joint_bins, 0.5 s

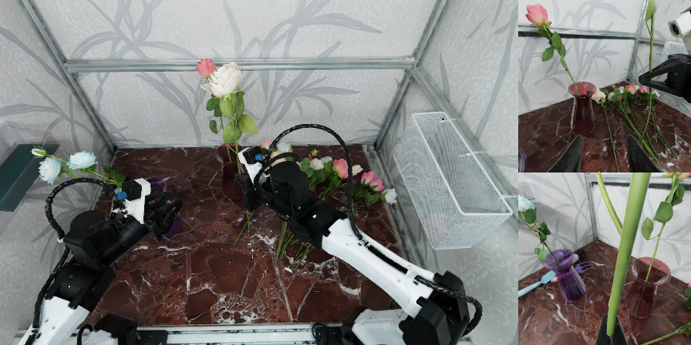R joints 42 76 66 -5 -4 2, 323 -4 323, 67 69 -27, 70 -71 -6, 1. L joints -17 40 39 -3 22 -4, 261 156 320, 77 -63 -8, -62 -77 11, 41. Camera -114 -51 882, 63 -1 -78, -2 -100 0

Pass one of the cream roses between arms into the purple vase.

130 131 130 132 124 124 0 142 153 149 124 181 144 114
